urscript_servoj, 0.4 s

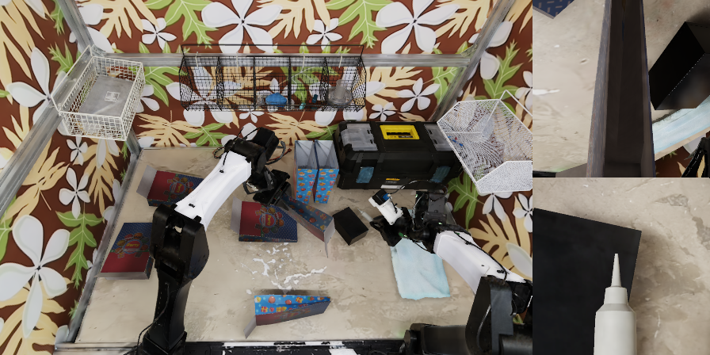R joints -9 78 42 -18 -28 -39, 337 -268 99, 57 39 -72, 63 -78 7, 17. L joints -30 120 116 -71 34 -83, 354 0 182, -9 -57 -81, 76 -57 31, 23. Camera -107 68 878, 62 -1 -78, -1 -100 0
servoj([-0.1502, 1.3642, 0.7384, -0.3184, -0.4843, -0.6805]) # right
rq_move(209) # right
servoj([-0.5241, 2.0989, 2.0297, -1.2337, 0.5957, -1.4522]) # left
rq_move(192) # left

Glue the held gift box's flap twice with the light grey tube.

servoj([0.0381, 1.4410, 0.7275, -0.1224, -0.3365, -0.3663]) # right
rq_move(220) # right
servoj([-0.5552, 2.1592, 2.1004, -1.2100, 0.5135, -1.5777]) # left
rq_move(201) # left
